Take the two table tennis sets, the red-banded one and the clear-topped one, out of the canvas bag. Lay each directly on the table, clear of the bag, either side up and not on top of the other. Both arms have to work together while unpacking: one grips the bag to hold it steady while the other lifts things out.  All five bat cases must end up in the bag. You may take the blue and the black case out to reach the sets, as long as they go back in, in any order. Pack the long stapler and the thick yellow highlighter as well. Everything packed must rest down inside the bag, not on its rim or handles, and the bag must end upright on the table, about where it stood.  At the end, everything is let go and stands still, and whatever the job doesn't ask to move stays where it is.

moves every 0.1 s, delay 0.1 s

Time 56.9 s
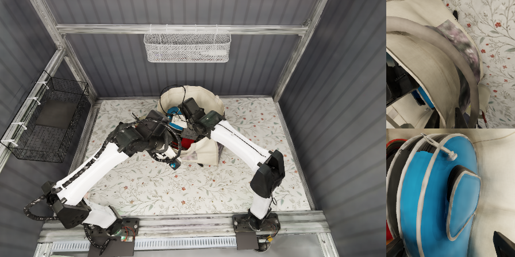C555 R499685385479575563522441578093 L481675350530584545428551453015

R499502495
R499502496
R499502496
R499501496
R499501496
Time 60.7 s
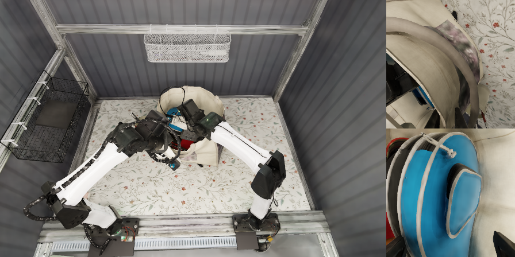C555 R499686383480575562523442578093 L480675350530584544428550453014

R499499496
R499499496
R499499496
R499499497
R499499498
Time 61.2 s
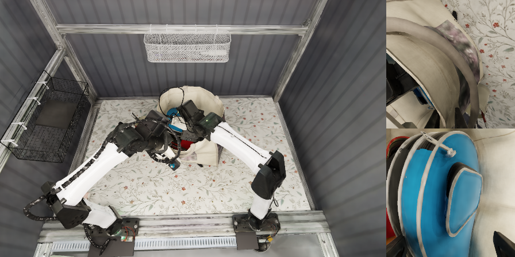C555 R499686383481575563523441578093 L480675350530584544428550453014

R498499498
R498499498
R498499498
R499499498
R499499499
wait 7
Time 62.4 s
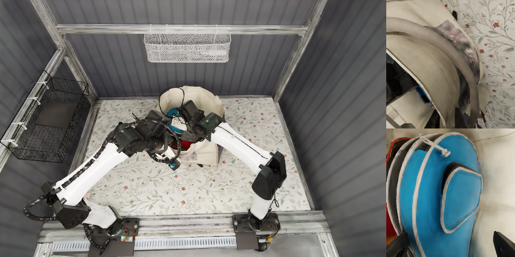C555 R499685382480575562523442578093 L480675350530584544428550453014

hold
hold
hold
hold
hold
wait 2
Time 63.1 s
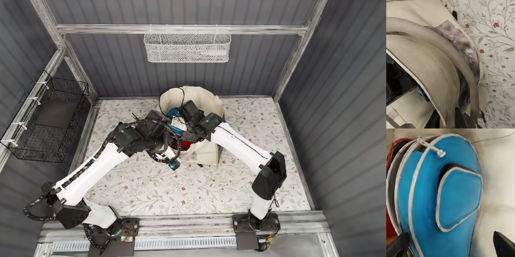C555 R499685382480576562523442578093 L480675350530584544428550453014

hold
hold
hold
R501503506499497501500
R502507511497495502500
R502510514496492503500
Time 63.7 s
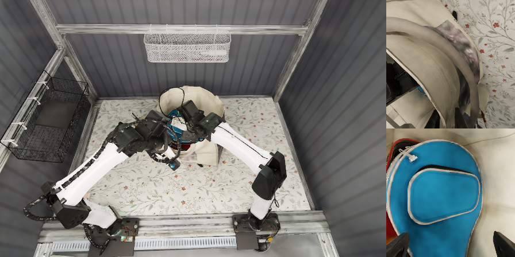C555 R499685382479576562523442578093 L480675350530584544428550453014

R502513515495491503500
R499517511495491502500
R495521508494491502500
R494525505494493501500
R495527504494494500500
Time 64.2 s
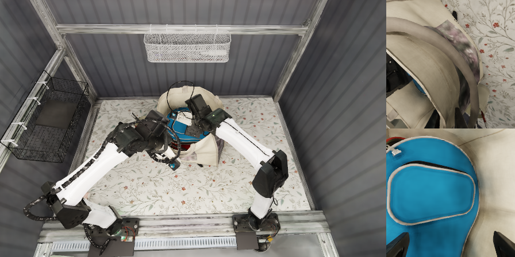C555 R502686387472576558522446581093 L480675350530584544428550453014

R496526502494495499500
R495523501495496499500
R494519498496496500500
R494517495496496500500
R494515494496496500500
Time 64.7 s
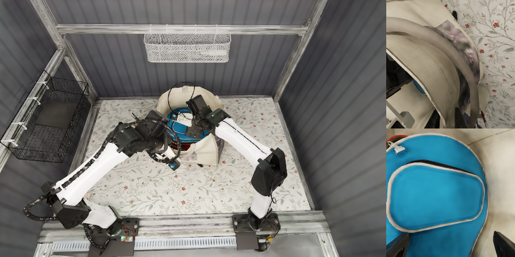C555 R501690388469578554520449584093 L480675350530584544428550453014

R493512493496495500500
R493510492496495500500
R493510491496495500500
R493506490494494501500
R491503489492493503500
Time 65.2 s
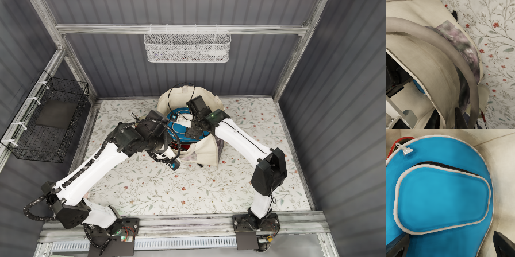C555 R500691387467579552519451585093 L480675350530584544428550453014

R489500486490490504500
R488497486489490505500
R489501487489491504500
R491508488489492502500
R493513488489492501500
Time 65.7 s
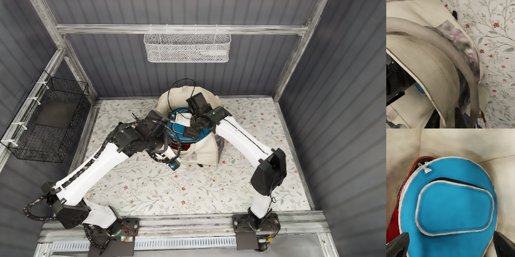C555 R496687383458579544515459590093 L480675350530584544428550453014

R493513488490492501500
R492511488490492502500
R492508489491493502500
R493507491492494502500
R496508493493495501500
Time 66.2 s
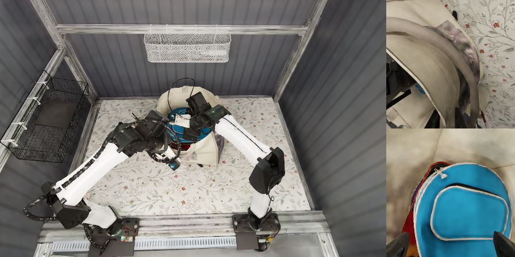C555 R494689380453581534511466594093 L480675350530584545428550453014

R497509495494496500500
R498508497496497499500
R498508497496497499500
R499508498497497499500
R499507498497497499500
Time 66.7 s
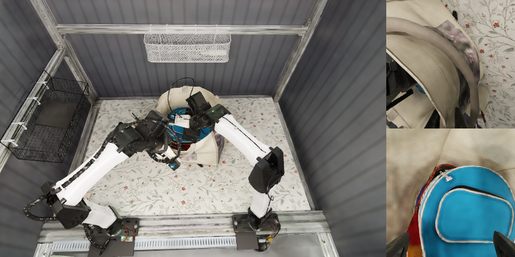C555 R493689378452582531509469595093 L480675350530584545428550453014

R500505499
hold
hold
hold
hold
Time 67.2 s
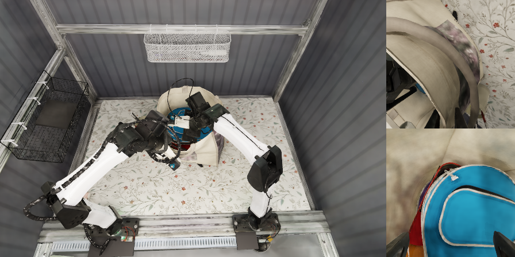C555 R493691378452583528506472596093 L480675350530584545428550453014

hold
R508499508501506498500
R517499517502512495500
R523500524502516493500
R526503526502518491500
R520506519501515493500
R518508516500513493500
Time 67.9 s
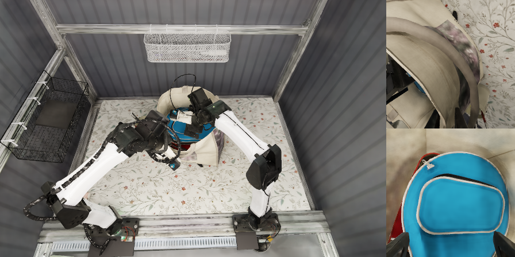C555 R498690384459584535516469594093 L480675350530584545428550453014

R516508514500512493500
R514506513501510494500
R512508511501509495500
R511509509501507496500
R508508507500506497500
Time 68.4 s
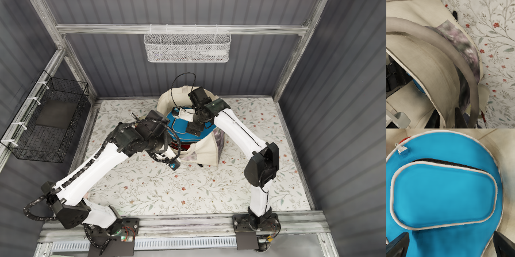C555 R502692389467586539522467592093 L480675350530584545428550453014

R507511506500505497500
R505513506500505498500
R505512505500504498500
R505514505500504498500
R504516505500504498500
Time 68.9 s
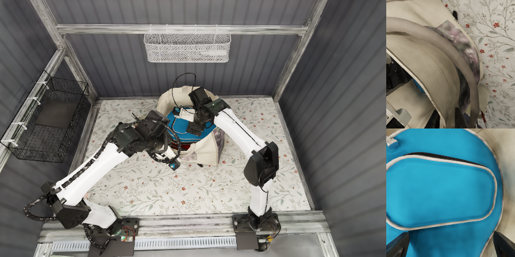C555 R503693390469587539523467591093 L480675350530584545428550453014

R504515505501503498500
R503512504501503499500
R503509504501503499500
R503506504501503499500
R503505504501503499500
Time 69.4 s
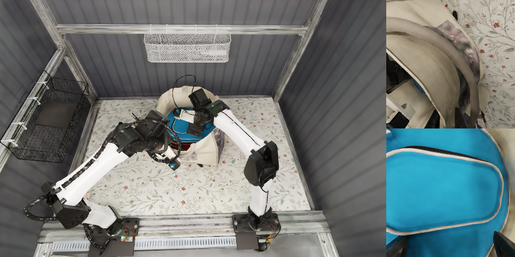C555 R503696390469587539524468592093 L480675350530584545428550453014

R503506503501503499500
R503505503501503499500
R503504502
R503501501
R502501501
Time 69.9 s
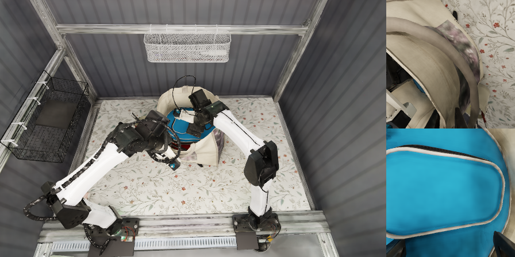C555 R503697391469587539525467591093 L480675350530584545428551453014

R502501500
R503500500
R503500499
R502500499
R502500499
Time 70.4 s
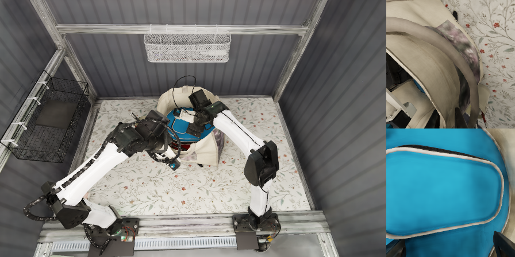C555 R503697391469586540526467591093 L480675350530584545428551453014

R502500499
R502500499
R502500499
R501503498
R500505497
R499506494
R498506492498499500500
R497506490
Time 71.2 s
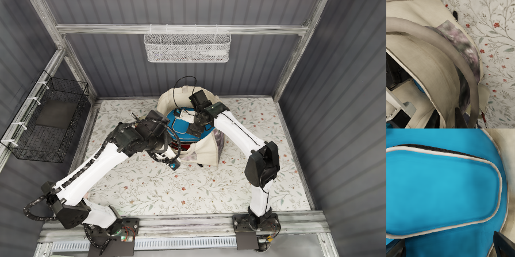C555 R504697391470586542527465590093 L480675350530584545428551453014

R497507488496499500500
R496507486496499500500
R495507484495499500500
R493508482494498501500
R492508480493497501500
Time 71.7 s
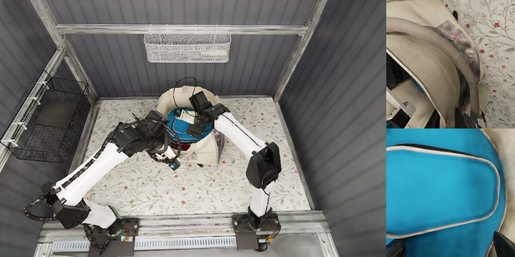C555 R504697391471585544529464589093 L480675350530584545428551453014

R492508480493497501500
R492508482493496501500
R492508483493496502500
R492508483493496502500
R492508483493496501500
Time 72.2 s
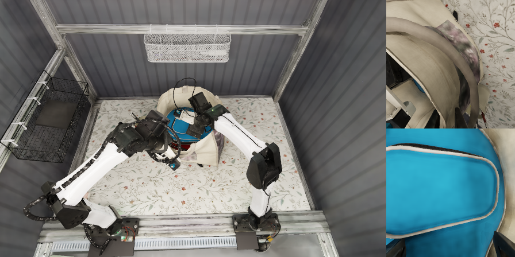C555 R504697391471584545530463588093 L480675350530584545428551453014

R492508483492496501500
R492508484493496501500
R493507485493496501500
R495507487494497501500
R497506491495498501500
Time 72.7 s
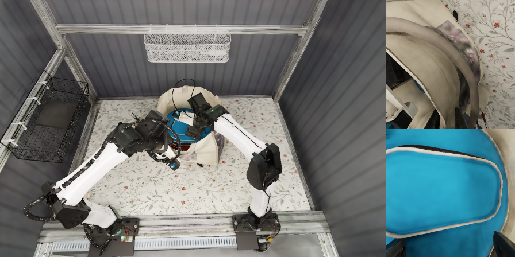C555 R503697388469585543528465589093 L480675350530584545428551453014

R499505495497499500500
R501504497
R501504499
R502503501
R502502502
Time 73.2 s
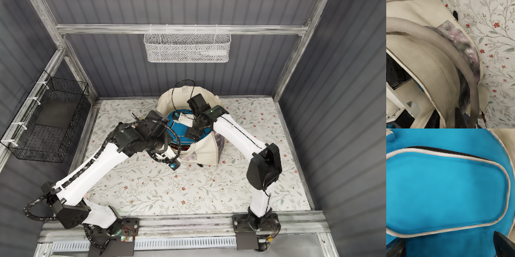C555 R502698386468586539527469591093 L480675350530584545428551453014

R502502502
R502502502
R502502502
R502501502
R502501502
R502501502
R502501502
R502501502
R502501502
R502501501
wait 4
R499492500500498500500
R498485499500497501500
R493480495500494503500
R488476494500491505500
